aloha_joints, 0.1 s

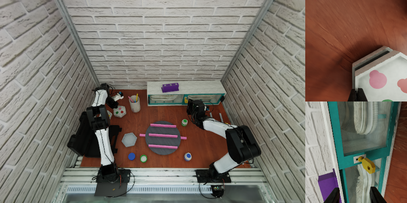R joints 16 92 47 22 13 97, 459 -214 150, 92 2 -39, -39 2 -92, 38. L joints 13 139 123 -67 13 56, 496 376 45, 17 -19 -97, -70 -72 2, 3. Camera -117 65 879, 63 0 -78, 0 -100 0
[0.225, 2.423, 2.155, -1.169, 0.224, 0.973, 0.04, 0.278, 1.611, 0.825, 0.393, 0.230, 1.696, 0.43]

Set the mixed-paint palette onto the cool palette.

[0.225, 2.409, 2.116, -1.120, 0.221, 0.973, 0.00, 0.278, 1.611, 0.825, 0.393, 0.230, 1.696, 0.43]
